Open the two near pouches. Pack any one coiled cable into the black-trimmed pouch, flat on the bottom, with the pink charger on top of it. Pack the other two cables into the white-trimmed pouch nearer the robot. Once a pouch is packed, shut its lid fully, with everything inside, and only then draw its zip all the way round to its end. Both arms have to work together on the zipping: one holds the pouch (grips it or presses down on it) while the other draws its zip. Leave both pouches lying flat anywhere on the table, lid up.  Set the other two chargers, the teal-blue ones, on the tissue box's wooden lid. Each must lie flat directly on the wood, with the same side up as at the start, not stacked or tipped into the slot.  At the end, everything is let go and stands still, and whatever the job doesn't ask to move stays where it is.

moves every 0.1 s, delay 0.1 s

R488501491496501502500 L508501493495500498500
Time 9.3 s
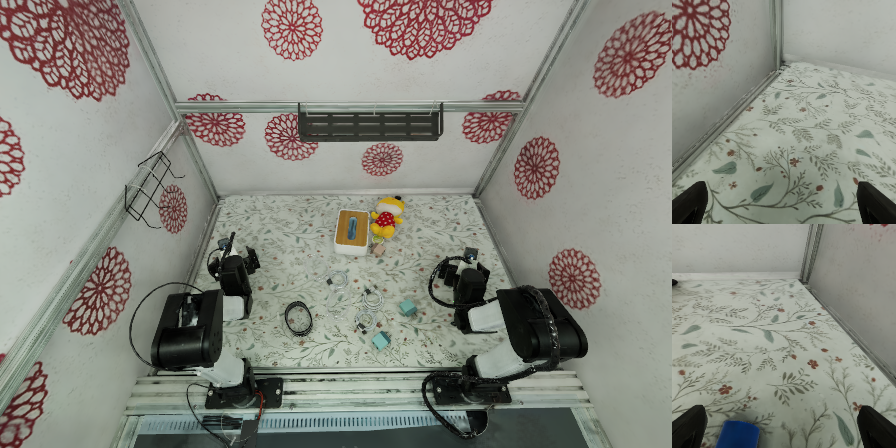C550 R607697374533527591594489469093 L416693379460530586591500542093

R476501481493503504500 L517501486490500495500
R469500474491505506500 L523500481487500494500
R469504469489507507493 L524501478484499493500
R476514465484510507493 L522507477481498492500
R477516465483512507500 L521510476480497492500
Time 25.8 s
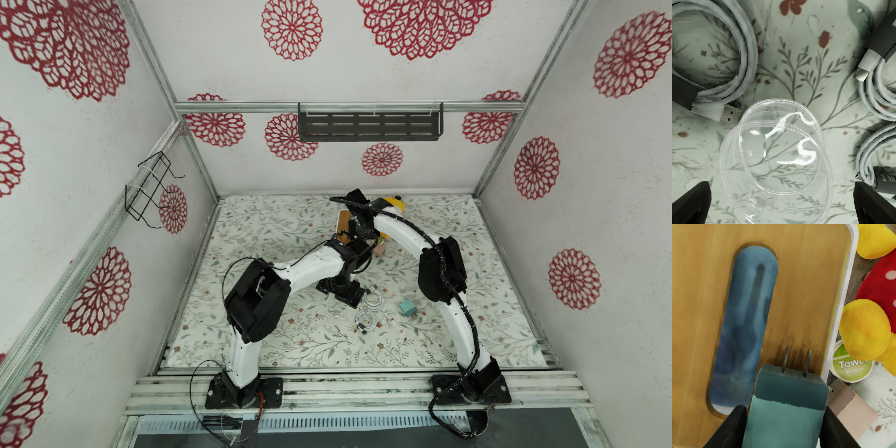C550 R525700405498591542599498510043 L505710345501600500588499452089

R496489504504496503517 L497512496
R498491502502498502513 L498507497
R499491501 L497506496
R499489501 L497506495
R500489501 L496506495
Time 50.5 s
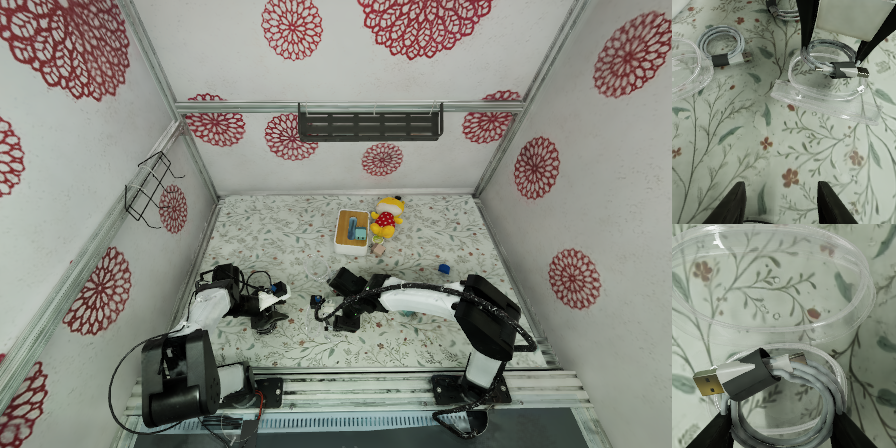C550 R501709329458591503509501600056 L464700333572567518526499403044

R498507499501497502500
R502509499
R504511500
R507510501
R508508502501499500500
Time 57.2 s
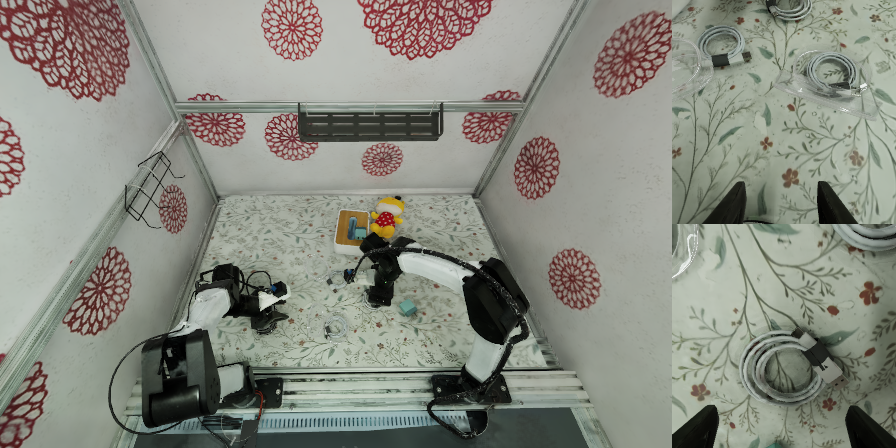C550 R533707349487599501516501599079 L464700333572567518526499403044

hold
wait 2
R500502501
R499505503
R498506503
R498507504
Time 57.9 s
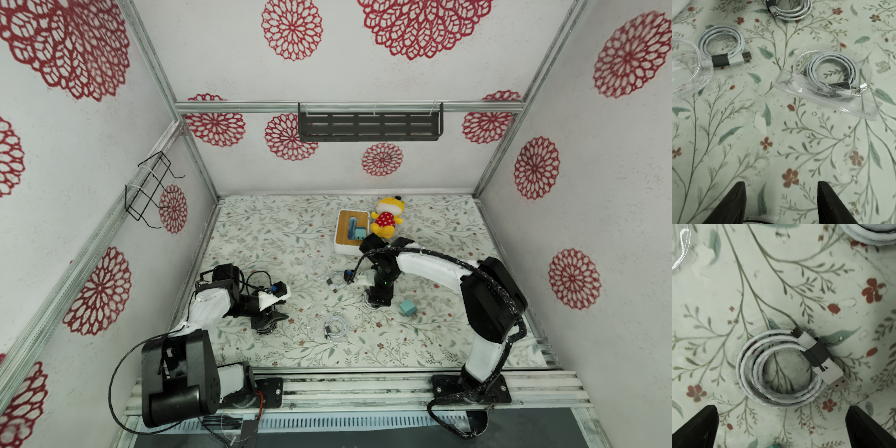C550 R533708349488599501516501599079 L464700333572567518526499403044

R497506505
R497505505
R497506505
R497507505
R497507504
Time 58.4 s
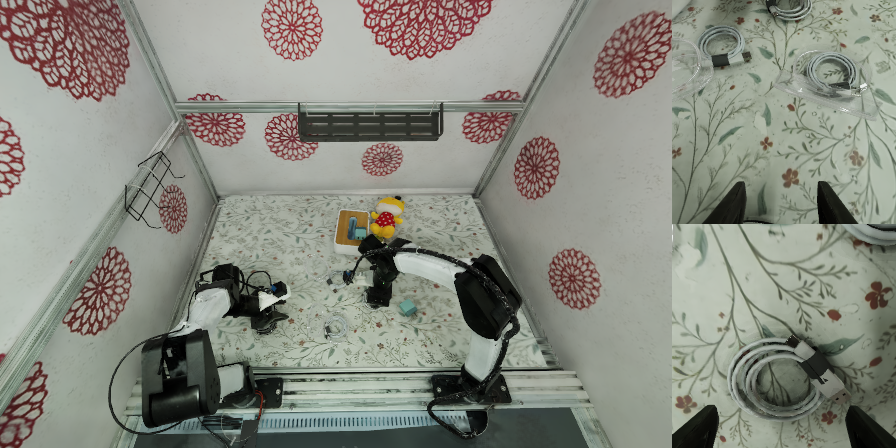C550 R533711350488599501516501599079 L464700333572567518526499403044

R498508503
R499509502
R500509501
R501510500
R500510500
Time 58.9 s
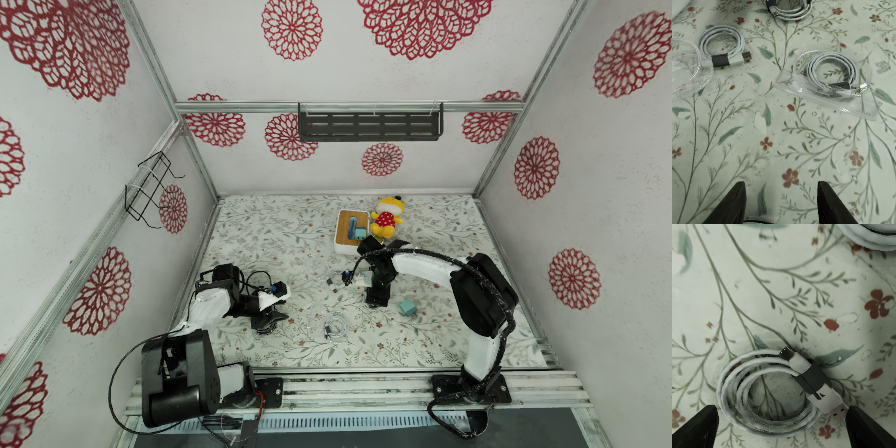C550 R532713351488599501516501599079 L464700333572567518526499403044

R500510500
R500510500
R501511500
R501511499
R501511499
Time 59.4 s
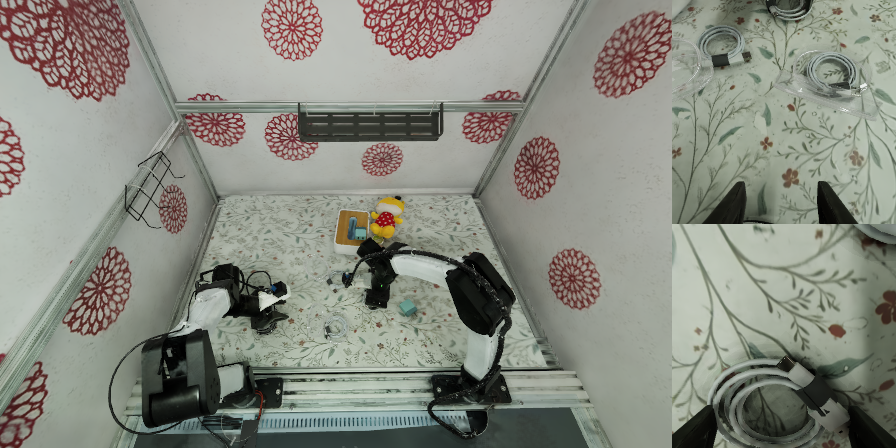C550 R532717351488599501516501599079 L464700333572567518526499403044

R500511500
R500511500
R500500500
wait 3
R500500500500500500473
R500500500500500500473
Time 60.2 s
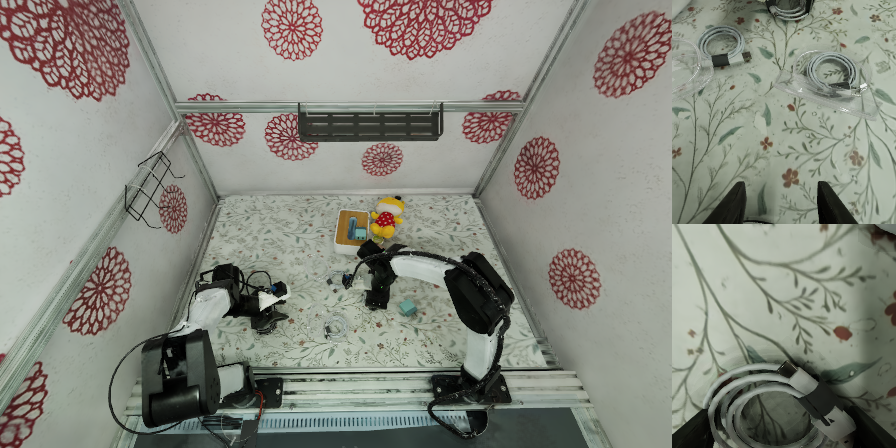C550 R532718351488599501516501599067 L464700333572567518526499403044

R500500500500500500485
R500500500500500500495
R500500500500500500495
R500500500500500500495
R500500500500500500505
hold
R499484499
R498467498
R486462491501500503500
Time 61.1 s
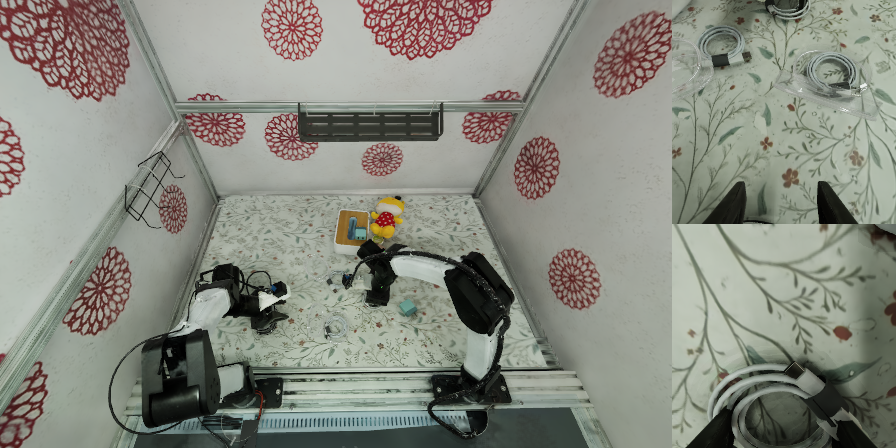C550 R533717351489599500516502599056 L464700333572567518526499403044

R474461484502500508500
R472468480502501509500
R465475475502501511500
R462482473501502512500
R462486473501502512500
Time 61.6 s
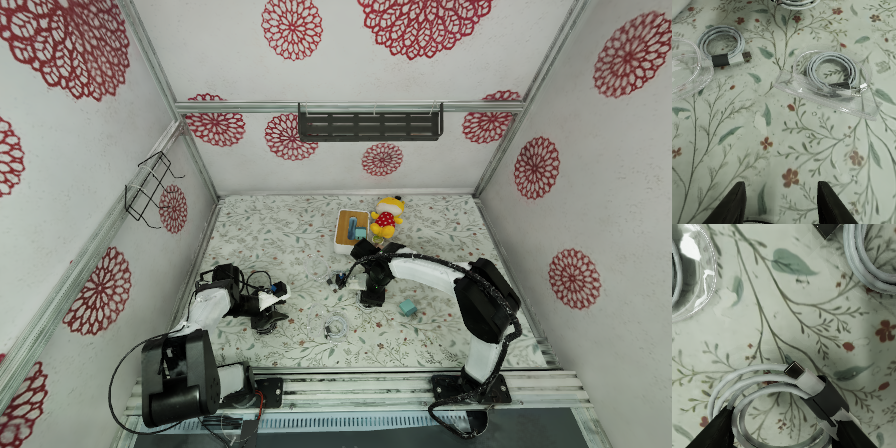C550 R524709345483598503515500599056 L464700333572567518526499403044

R459487473501502514500
R457486474502503515500
R458485476502503515500
R459484478503503516500
R462484481503503516500
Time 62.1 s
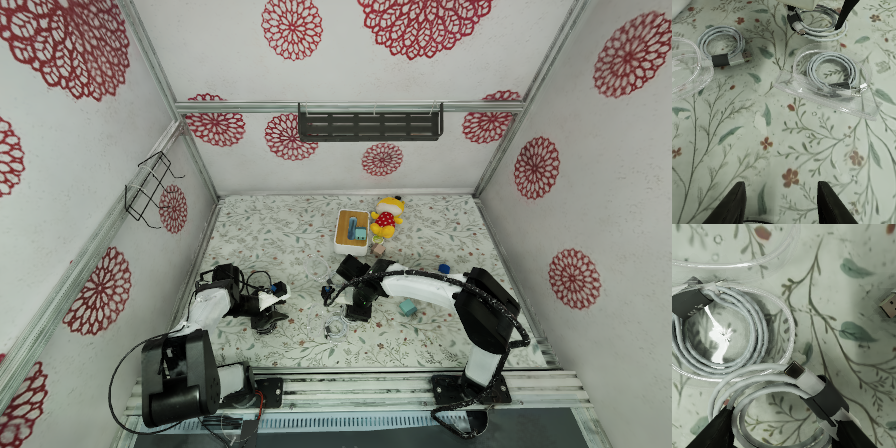C550 R511709335473596504515500599056 L464700333572567518526499403044

R467485484502503515500
R470484487502503514500
R473484490502502513500
R478484492502502511500
R482486493501501509500
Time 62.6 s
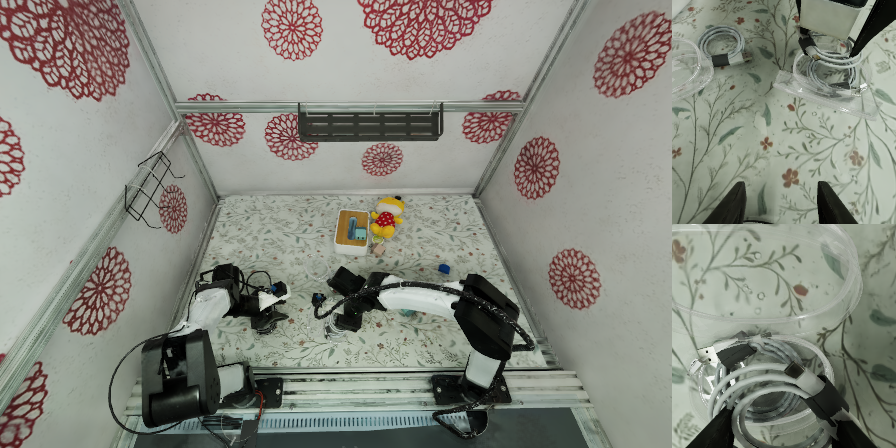C550 R504710330465593506516500599056 L464700333572567518526499403044

R485489494501501508500
R488492494501501507500
R489495493501500506500
R488496494501500506500
R488495495501500506500
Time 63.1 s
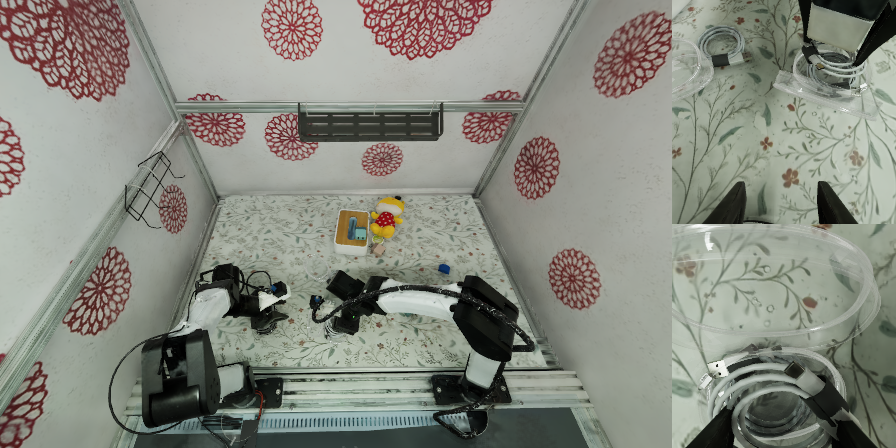C550 R502711328463593506517500599056 L464700333572567518526499403044

R489494496501500505500
R491494497501500504500
R492494497500500504500
R492494497500501504500
R492494497500501504500
R492494497500500504500
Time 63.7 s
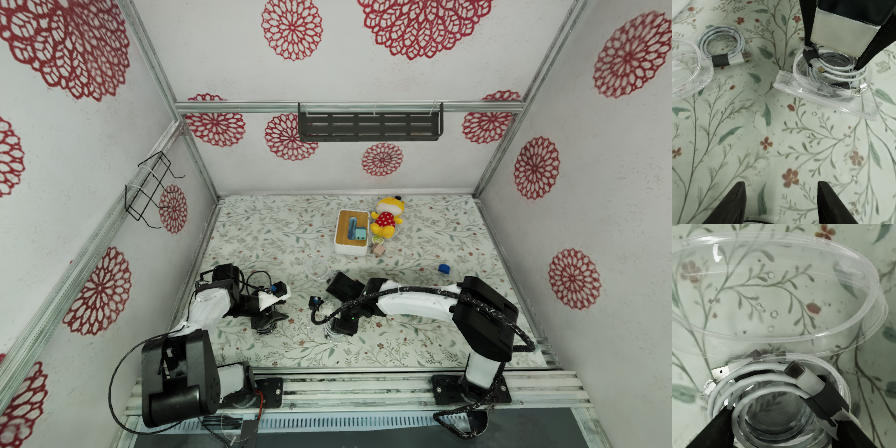C550 R501711328462592507517500599056 L464700333572567518526499403044

R493494497501500504500
R493494497501500504500
R493494497501500504500
R493494497500500504500
R492493497501500504500
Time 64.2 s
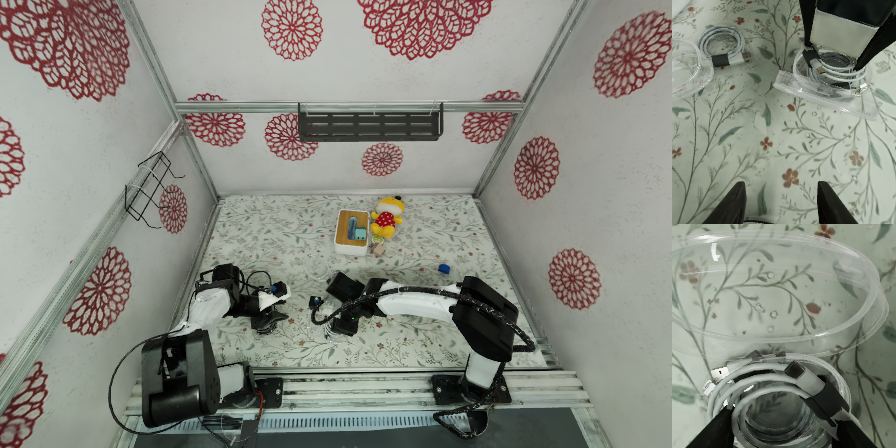C550 R501711328461592507517500598056 L464700333572567518526499403044

R493494497500500503500
R494494497
R495494498
R495494498
R495494498
R495494498
R495494498
R495494498
R495494499
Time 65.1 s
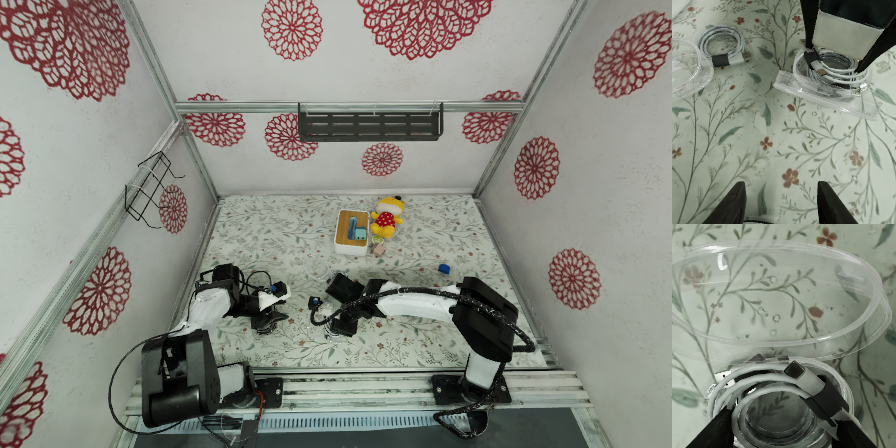C550 R501711328461592507518500598056 L464700333572567518526499403044

R496494500
R496494500
R496495500
R496495500
R496494500
R496495502501499504500
R496495504502499505500
R497493504502499506500
R499491503503499506500
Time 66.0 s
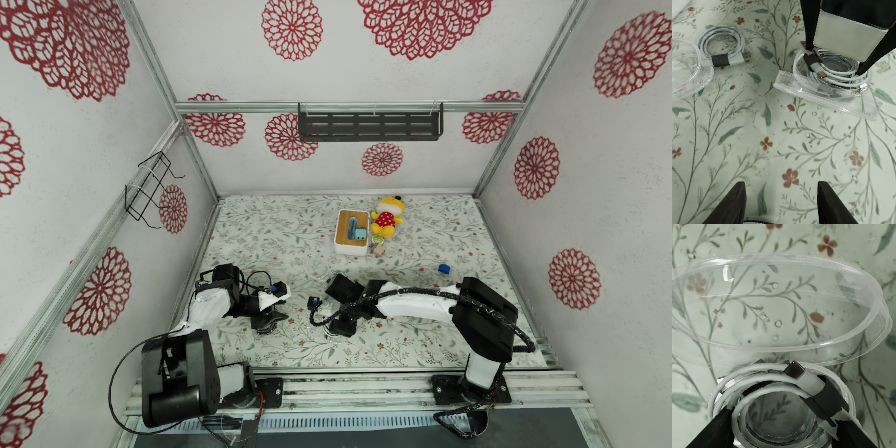C550 R500711328459591507518500598056 L464700333572567518526499403044

R501489503503499506500
R501488503503498506500
R502492503502499505500
R504496503502499504500
R505500503
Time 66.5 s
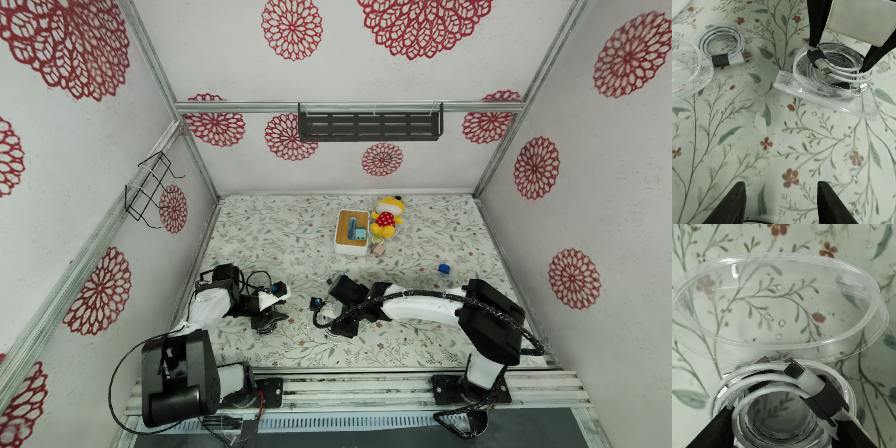C550 R501710327455589508517500599056 L464700333572567518526499403044

R504501503501499501500
R502501504
R502501504
R503504503500499500500
R504507502500500499500
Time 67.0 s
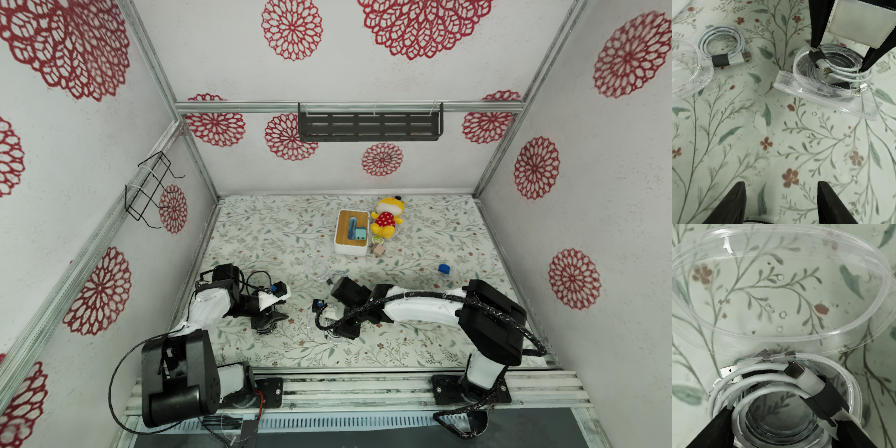C550 R502712326456589508517500599056 L464700333572567518526499403044

R504508501499500498500
R504510501499500497500
R505512500499500496500
R505511500499500496500
R505510501499501497500
R505508502
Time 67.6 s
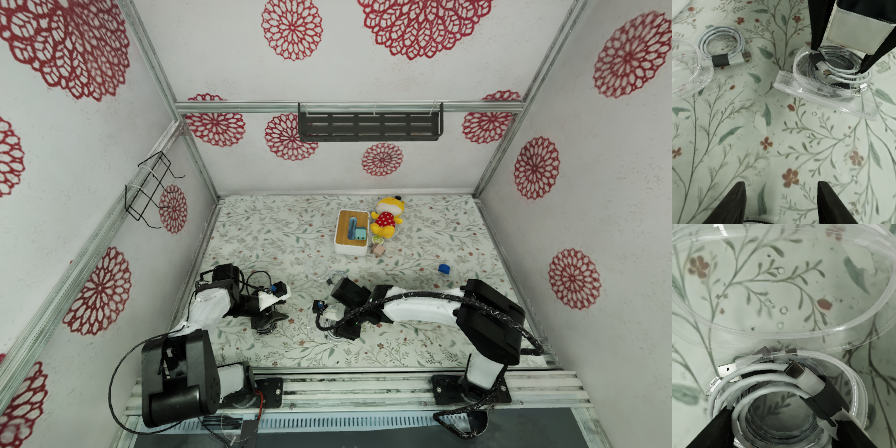C550 R502713326456590507517500599056 L464700333572567518526499403044

R505508503
R505508502
R505508502
R505508502
R505508502
R505508502
R504507501
R504506501
R504506502
R504506502
R504506501
R504506501
R504506501
R504506501
R504506501
R504506501
R503506501
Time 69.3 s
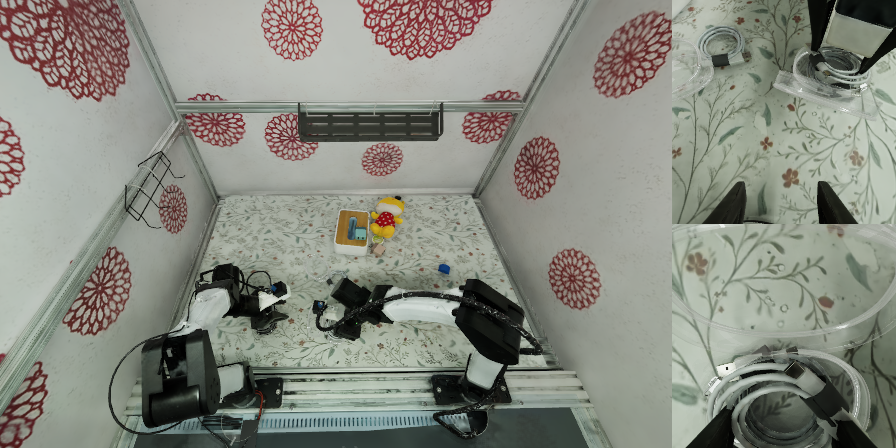C550 R502713326457590507517500599056 L464700333572567518526499403044

R503505501
R503504501
R503504501
R503504501
R503504501
R503504501500500498514
R503504501500500498511
R502503501500500499506
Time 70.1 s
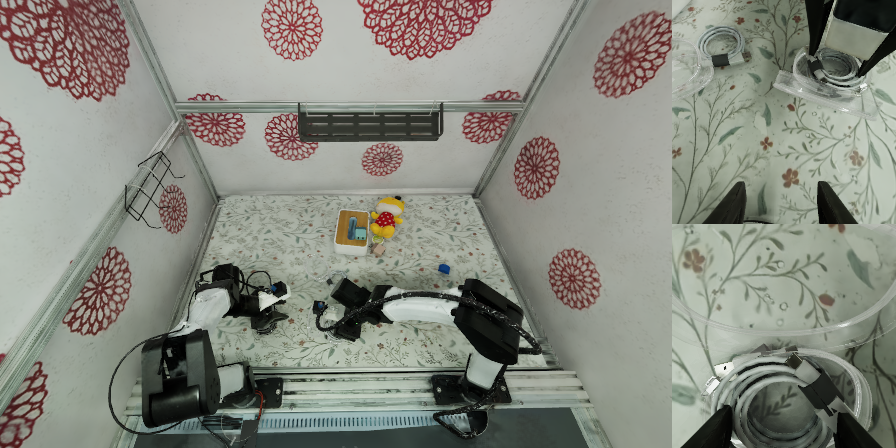C550 R503715326458591507517500599068 L464700333572567518526499403044

hold
hold
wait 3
R500485500
R500472500
R501463497499503501500
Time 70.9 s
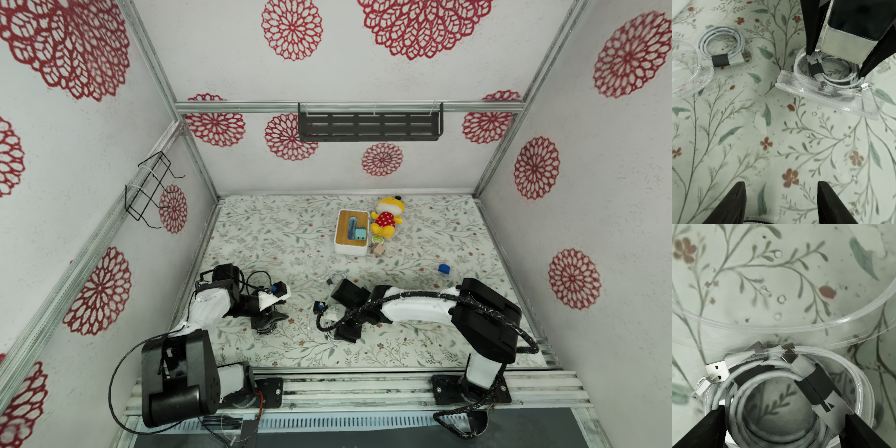C550 R504715326460592506517501598067 L464700333572567518526499403044

R499454496499507503500
R500460493497515505492
R502472490495521505492
R505483487492525505490
R507491483491526505494
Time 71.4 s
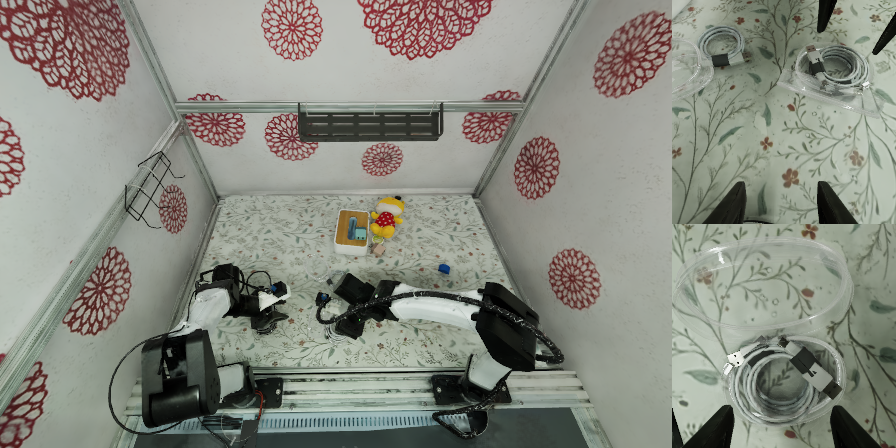C550 R506705325459591510534505594057 L464700333572567518526499403044

R507492483491528505492
R504489486492529507494
R501487488493529508492 L510506499500501500500
R501487489494529508494 L521513498500503500500
R501487489494530508492 L529519496499504500500
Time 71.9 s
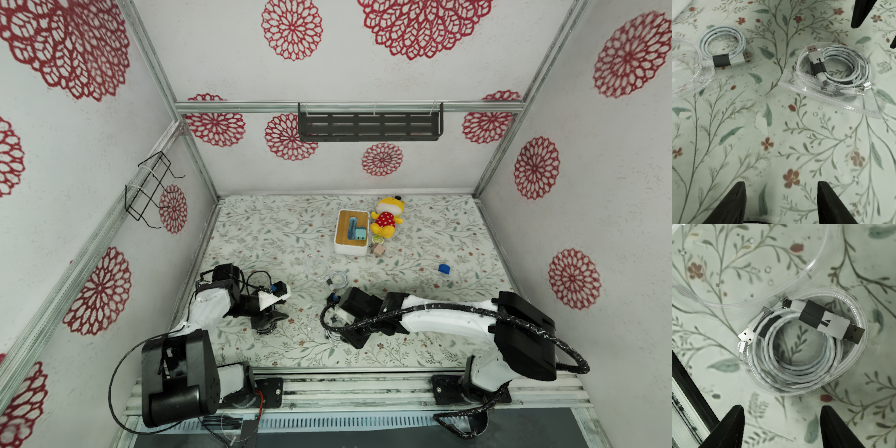C550 R510706318461591512562516577044 L466701333572567517524499403044

R501487488494530508494 L531521497500504500500
R502488489494530509492 L529521502501502501500
R503488489494530509494 L528522505502501501500
R503489490493530508492 L523510507502500500500
R503488490493531508494 L517497508503499499500
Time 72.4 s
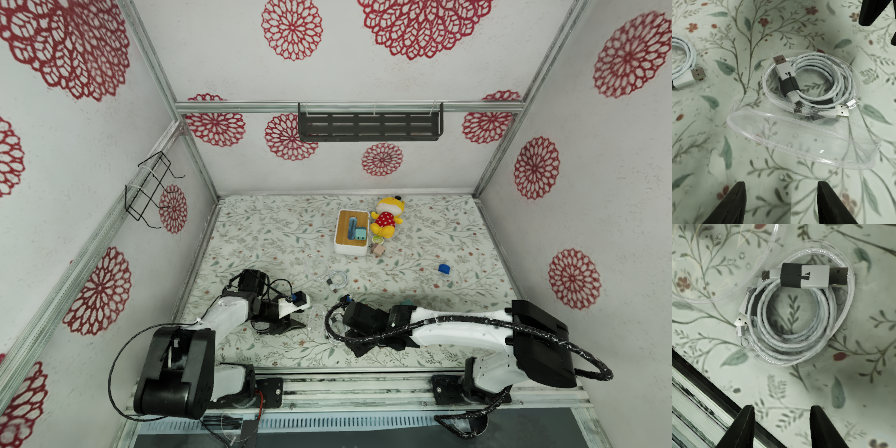C550 R513705312462591518583525550031 L479709329574567509515496401044

R504489489493531508491 L514486509503499497500
R507491488493531507494 L514482506503500496500
R509492488493531506492 L517480505504501494500
R509492489493531505494 L521480504504502492500
R510493489493531505492 L524482503504503491500
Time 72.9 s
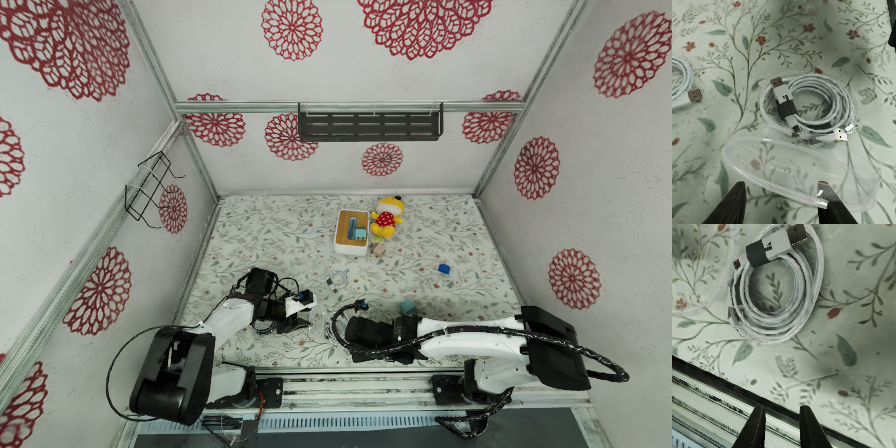C550 R515704307464591522593533517018 L484706330576564509515497401044

R511493490493531505494 L526484502503503490500
R510493490494531505493 L527489501503503489500
R510493491494531505495 L527493500503503489500
R507493493494531505495 L526501499502503488500
R506493495494531505500 L525504500502503488500
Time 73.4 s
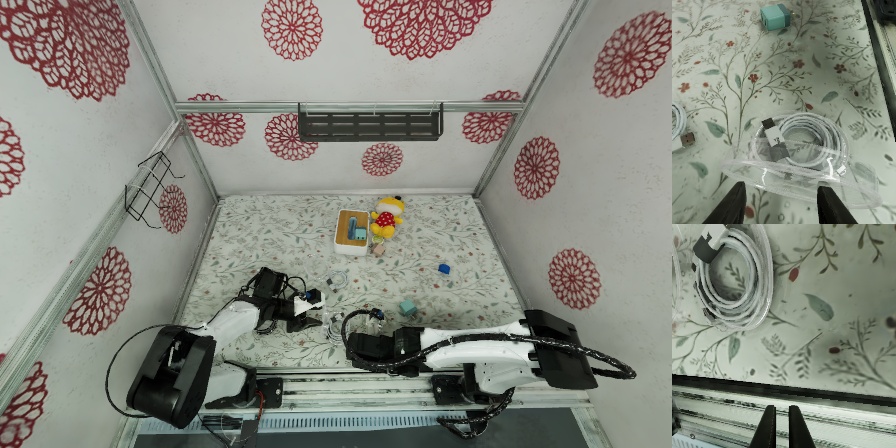C550 R518705302469592525591536481005 L493704329583556506510497401044

R495492496499527504495 L523505501503504487500
R485491497504524502500 L523504503505504485500
R470491503509518499500 L519502504506504487500
R462492511513513497500 L515500504506503488500
R464492515514509496500 L511500503505502492500
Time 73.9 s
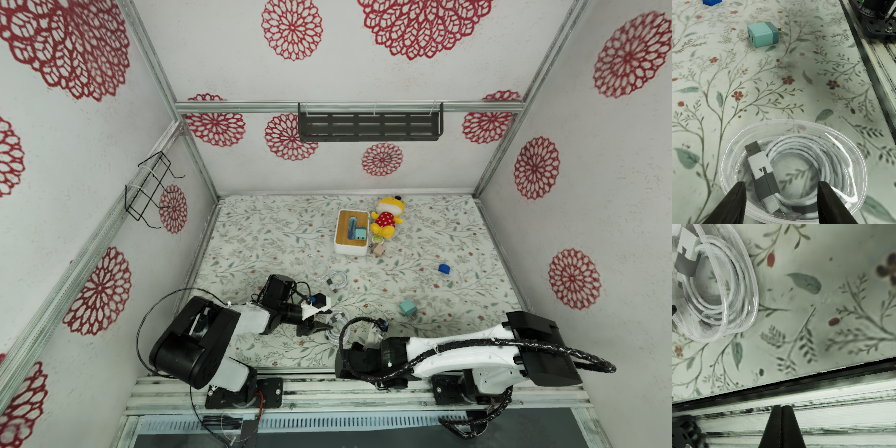C550 R510705300476591533584537459000 L499708329590544503505495400044

R465492516516507496500 L505505498502500497500
R465492516517505494500 L500510494499499501500
R466493515517504494500 L496513492497498504500
R474499516514503495500 L493519489494498507500
R484503516512502495500 L491525487492497509500
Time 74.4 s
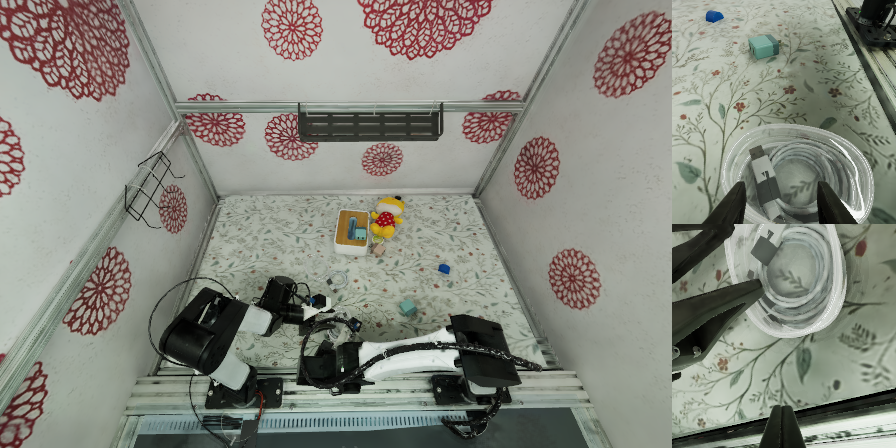C550 R493706305482586547583539460000 L500708329591540503504498400044

R493502514509502496500 L490526487492497509500
R496498510507501497500 L488530484490496511500
R498493507506501499500 L487534483488495513500
R498491505505500500500 L485537481487495514500
R498491505505500499500 L485536481486495514500
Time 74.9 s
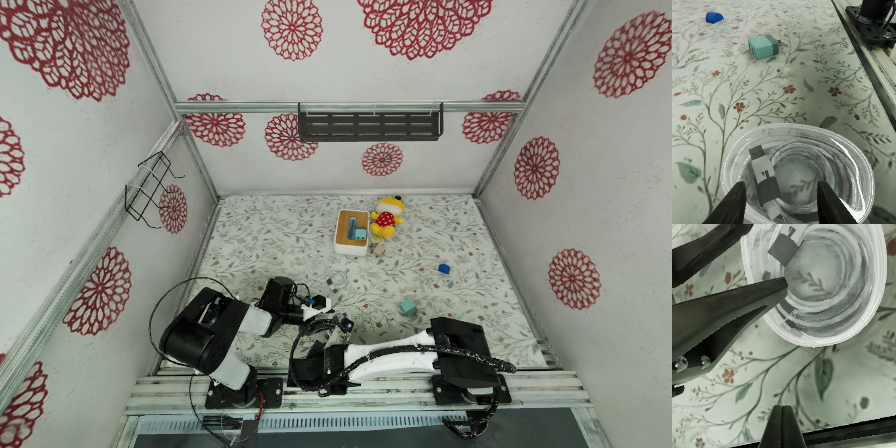C550 R492709306485585551584538461000 L500709329591540503504499400044

R498492504504500499500 L484539479485494515500
R499492504504500499500 L483541478484494516500
R499493504504500499500 L482543477483494517500
R500493504504500499500 L481546476482493518500
R500493504504500499500 L479548474481493519500
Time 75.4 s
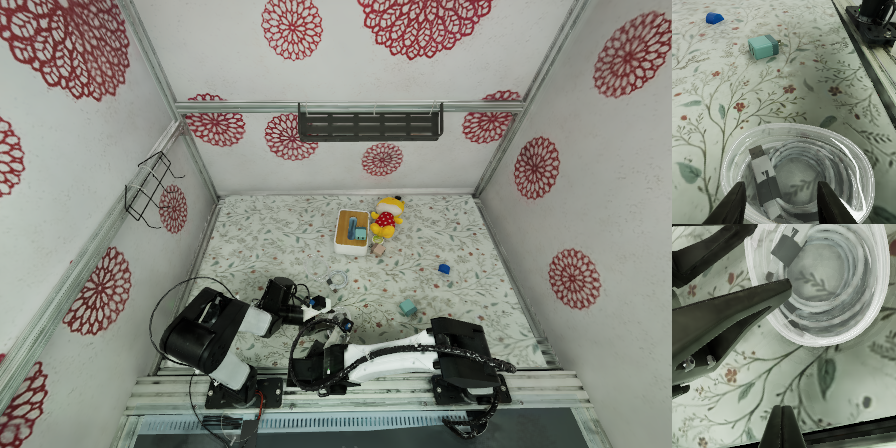C550 R492708306485585551584538461000 L500709329592540504504500400044

R500493504504500499500 L479548474481493519500
R500493504504500499500 L479548474481493519500
R500493504504500499500 L479548475481493519500
R499493503504500499500 L480547475481493519500
R499495502 L480546476481493519500
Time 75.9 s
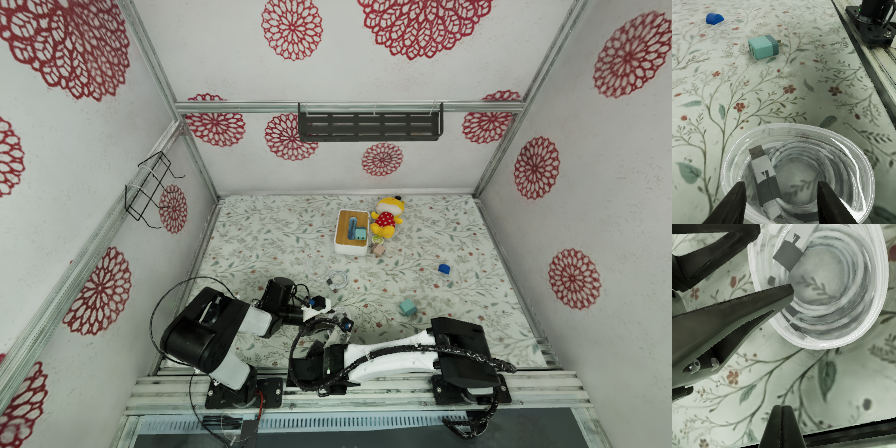C550 R492707307485584553584539462000 L500709329592540504504500400044

R500497502 L480546475482493519500
L479547475481493519500
L479548475481493519500
L480547475481493519500
L479547475481493519500
L485534481486495514500
L491522488490496510500
L496511493493498505500
L502499499497500501500
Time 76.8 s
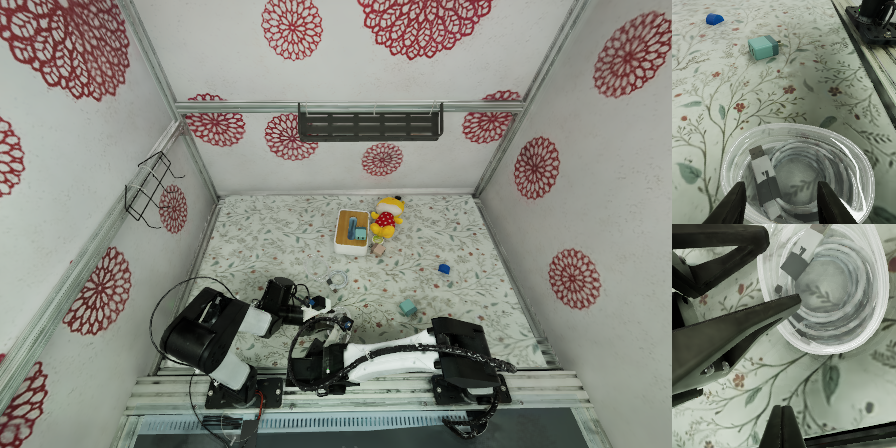C550 R492706308485583554584539462000 L500709329592540504504500400044

L507499499498503500500
L512499498499506500500
L508506494498504502500
L501513491496502505500
L494520489494499507500
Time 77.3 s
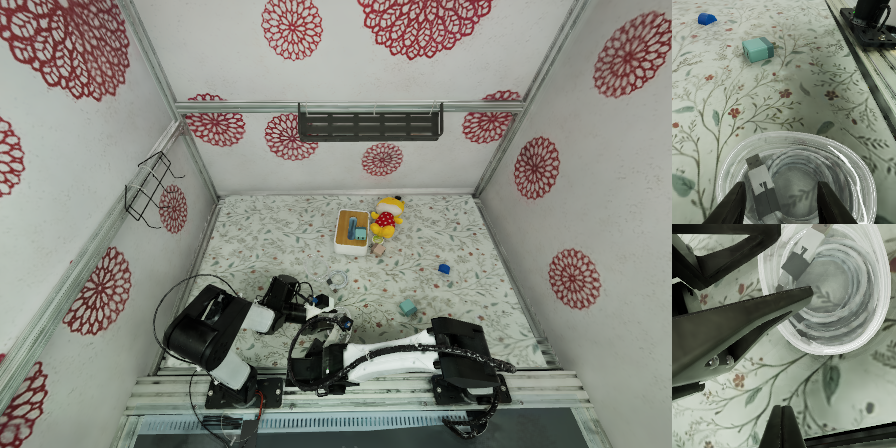C550 R492707308486583554584539462000 L502708328592540500501498400044

L490526486492498510500
L488531483490497512500
L486534482488496513500
L485537481487496514500
L485536480487496514500
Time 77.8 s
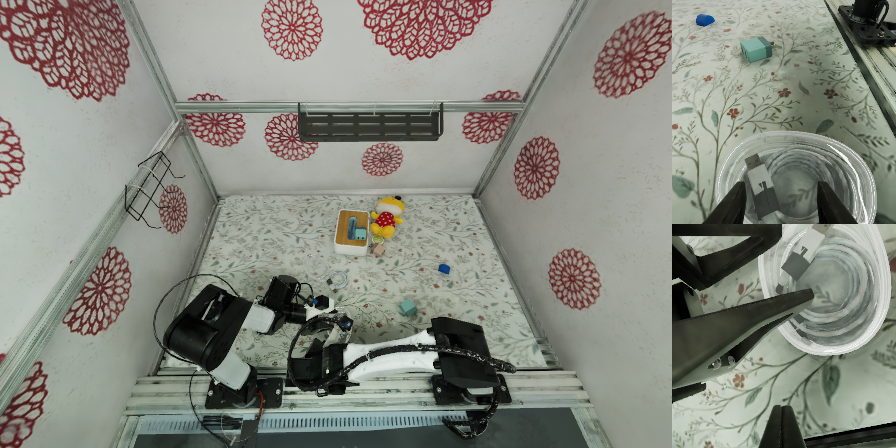C550 R492707308486583554584539462000 L502709328591540500500500400044

L484539479486495515500
L482541478484495516500
L481543477484494517500
L480546475483494518500
L479548474482494519500
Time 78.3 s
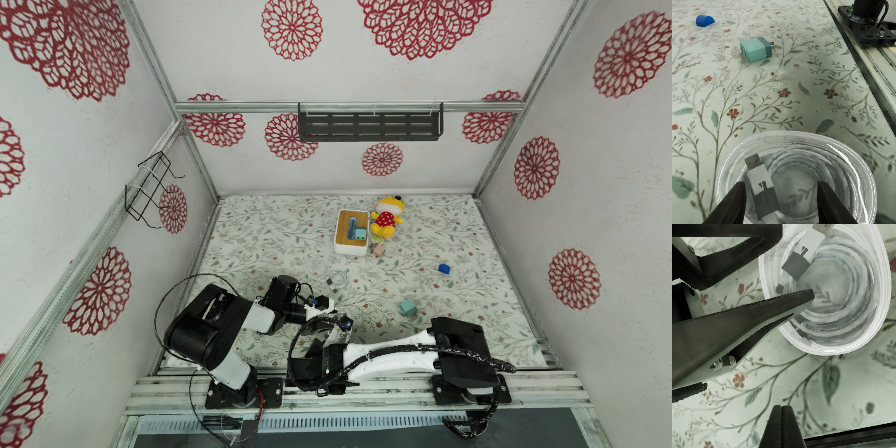C550 R492707308486583554584539462000 L502709328592540500500500400044

L479548474482494519500
L479547475482494520500
L479547475482493520500
L479547475482493520500
L478548474482493520500
L479547476482493520500
L479547476482494520500
L479547476482494520500
L478548474482494520500
R501507505501501500500 L478548474482493520500
R502513512503502499500 L478548474481493520500
R502517516504502498500 L479548475482493520500
R503518520504503498500 L479547476482494520500
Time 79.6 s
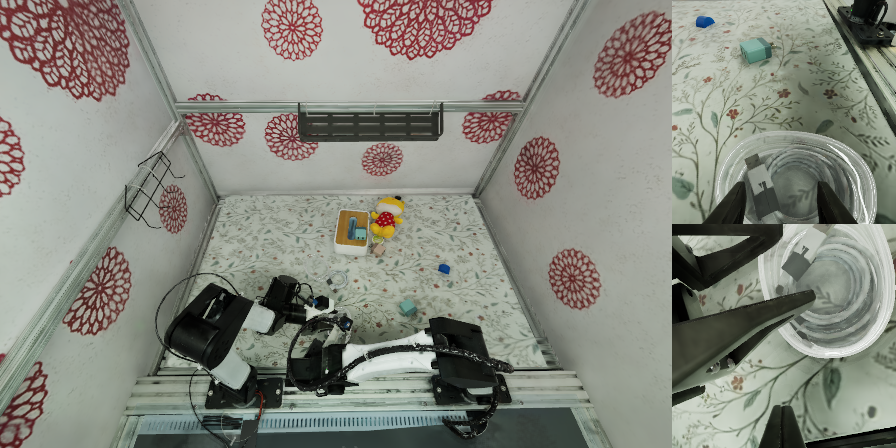C550 R491709309487582555584539462000 L502709328592540500500500400044

R504517519504503499500 L479547475482494520500
R504516516503502499500 L479548475482494520500
R503516513 L478548474482493520500
R503516511500500500500 L478548474482493520500
R507515511500500498500 L478548475482493520500
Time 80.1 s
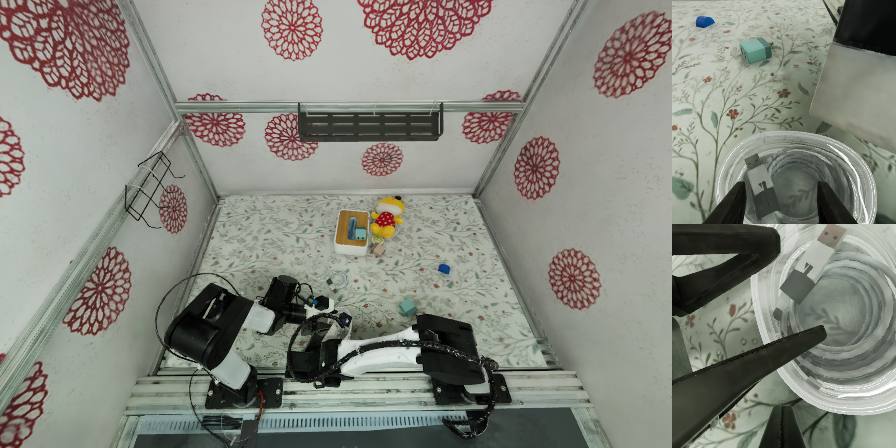C550 R492714315489581558584539461000 L502709328592540500500500400044

R511515511501501496500 L479547476482494520500
R515510508500501496500 L479547476482494520500
R520505506500501495500 L479548475482493520500
R519502499498501496500 L478548474482493520500
R518500493495501497500 L478548474482493520500
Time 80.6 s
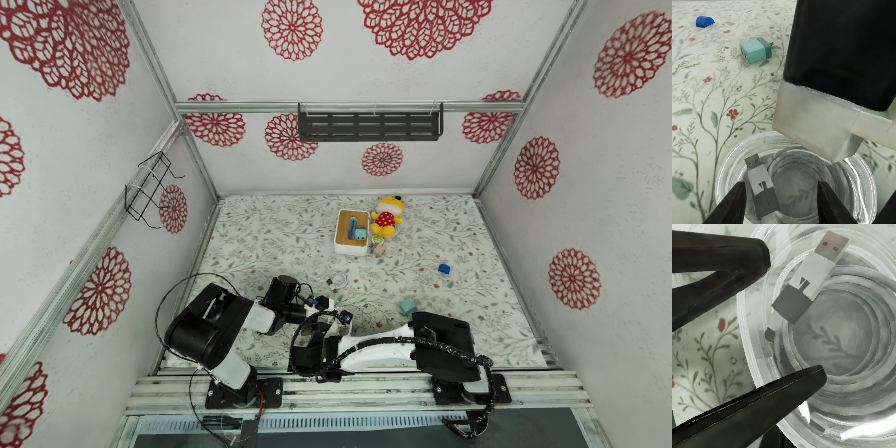C550 R493716318490580559584539461000 L502709328592540500500500400044

R517499490494499499500 L479547476482494520500
R516499487493497500500 L479547476482494520500
R517499487493494499500 L479547475482494520500
R519499488494491497500 L478548474482493520500
R520499490494490497500 L478548474482493520500
